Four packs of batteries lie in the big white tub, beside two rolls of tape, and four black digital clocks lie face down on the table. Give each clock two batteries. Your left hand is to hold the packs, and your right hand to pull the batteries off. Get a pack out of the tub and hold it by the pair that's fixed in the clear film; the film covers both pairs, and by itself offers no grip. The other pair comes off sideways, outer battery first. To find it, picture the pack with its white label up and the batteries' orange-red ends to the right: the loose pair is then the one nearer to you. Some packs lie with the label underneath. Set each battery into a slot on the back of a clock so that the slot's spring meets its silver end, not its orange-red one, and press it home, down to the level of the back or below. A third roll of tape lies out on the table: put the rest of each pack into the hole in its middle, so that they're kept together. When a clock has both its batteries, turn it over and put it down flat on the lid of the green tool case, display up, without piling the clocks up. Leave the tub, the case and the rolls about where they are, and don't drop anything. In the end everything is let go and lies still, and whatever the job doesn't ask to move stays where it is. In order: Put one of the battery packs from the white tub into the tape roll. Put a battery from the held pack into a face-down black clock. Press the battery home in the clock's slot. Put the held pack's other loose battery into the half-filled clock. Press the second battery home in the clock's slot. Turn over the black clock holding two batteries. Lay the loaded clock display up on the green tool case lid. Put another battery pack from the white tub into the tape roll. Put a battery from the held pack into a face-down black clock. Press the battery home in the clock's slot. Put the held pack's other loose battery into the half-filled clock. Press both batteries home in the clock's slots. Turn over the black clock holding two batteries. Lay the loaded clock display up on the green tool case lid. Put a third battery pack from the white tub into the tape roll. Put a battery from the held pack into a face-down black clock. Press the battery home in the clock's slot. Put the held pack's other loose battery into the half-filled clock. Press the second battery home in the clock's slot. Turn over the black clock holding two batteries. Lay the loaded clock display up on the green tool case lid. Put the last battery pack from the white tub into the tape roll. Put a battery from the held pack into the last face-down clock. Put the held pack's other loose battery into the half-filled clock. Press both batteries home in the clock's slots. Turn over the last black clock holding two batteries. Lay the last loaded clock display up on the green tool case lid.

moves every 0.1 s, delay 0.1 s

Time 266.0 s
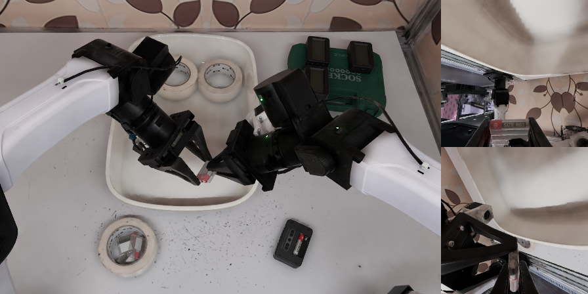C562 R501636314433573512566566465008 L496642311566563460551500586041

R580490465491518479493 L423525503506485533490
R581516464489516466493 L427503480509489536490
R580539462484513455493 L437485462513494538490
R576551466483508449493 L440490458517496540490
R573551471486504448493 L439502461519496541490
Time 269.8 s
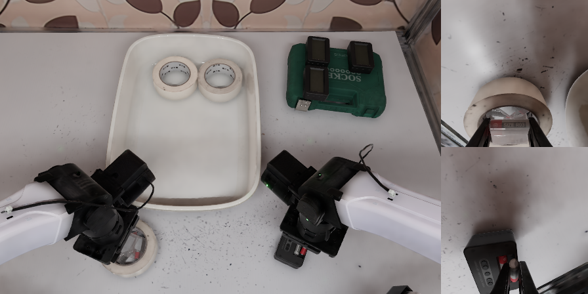C562 R548672292518598499586484451008 L455671289498600498540503592041

R494502497497501504493 L500504500
R493502495497501505493 L500504499
R494501495497501505493 L500504499
R494501495497500504493 L500503499
R495501496497500504493
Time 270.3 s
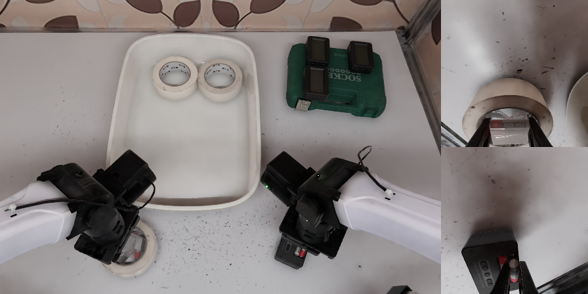C562 R548672291517599497586484451008 L455671289497600497540504592041

R496501497498500503493
R496501497498500503493
R497501498498500503493
R497501498
R498501499
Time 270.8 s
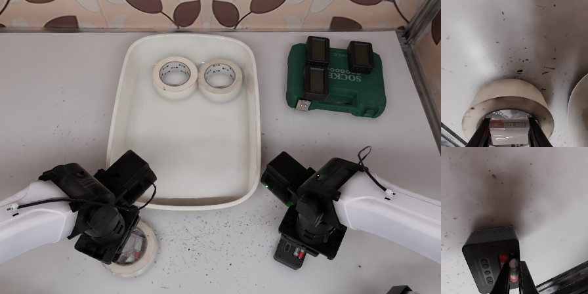C562 R547673291515599496586485451008 L455672289497600497540504591041

hold
hold
hold
hold
hold
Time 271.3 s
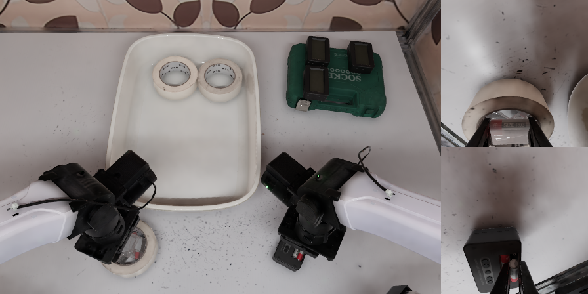C562 R546673290514599494586485452008 L455672289497600497540504591041

R500500501501500500514 L500500500500500500514
R500500501501500500507 L500500500500500500505
hold
hold
hold
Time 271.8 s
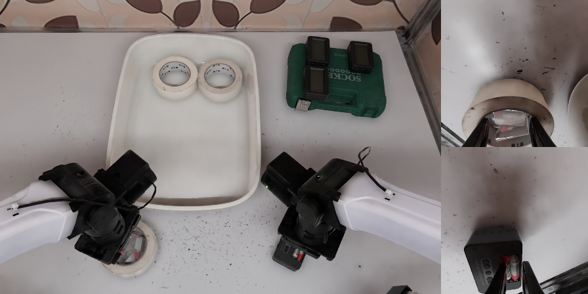C562 R546673290514599495587486452015 L455672289497600497540504591046

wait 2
R502495499499500499500 L499498499
R503491497 L498497499499500500500
R504489501 L496492497498500501500
R503488507501501500500 L495487495497500502500
R501489509 L495475494497500502500
R499491507 L496466495498500502500
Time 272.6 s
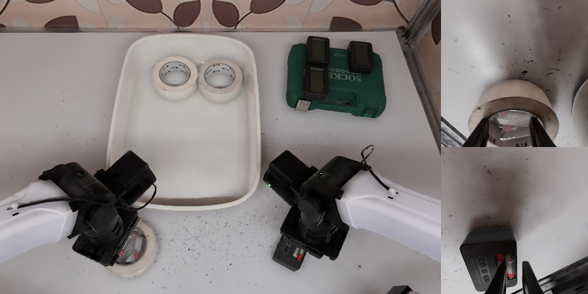C562 R548672290514599493586484451015 L454671288495600494541507591046

R499493505 L497469496
R500493504 L497472496
R499493504 L496475496499499501500
R499493504 L498475498
R499494504 L499475499
